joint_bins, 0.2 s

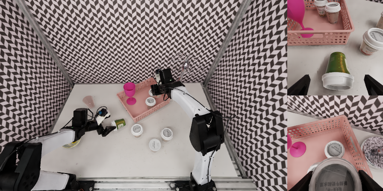R joints 17 113 99 -31 0 0, 521 -142 181, 66 20 -72, 30 -95 1, 72. L joints -7 86 34 8 44 32, 328 152 92, 45 -74 -49, -85 -53 1, 87. Camera -44 -55 793, 64 1 -77, 0 -100 -1

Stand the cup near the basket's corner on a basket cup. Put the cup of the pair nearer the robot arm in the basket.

128 129 128 127 128 128 189 133 129 123 129 132 133 240
